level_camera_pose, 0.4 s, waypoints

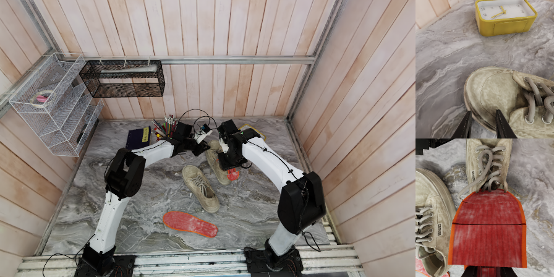R 90 723 466, -8 97 25, 95 0 32, 20. L -4 812 639, 69 60 41, 53 -3 -84, 30. Camera 869, 0 76 64, 100 0 0
R523681366492597525595500532020 L499703410569560541553497416030

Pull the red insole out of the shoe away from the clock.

R525677358492597524595500532000 L499706408568563538553494415030
